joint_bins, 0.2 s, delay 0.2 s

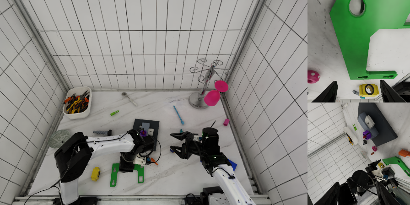R joints 5 51 24 -6 -51 95, 239 -154 178, 46 82 -34, -59 0 -81, 61. L joints -57 111 75 -72 -10 29, 177 92 51, -2 35 -93, -100 -3 1, 65. Camera -126 -65 893, 65 0 -76, 0 -100 -1

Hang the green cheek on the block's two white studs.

128 128 128 128 128 128 170 128 129 123 133 128 128 179
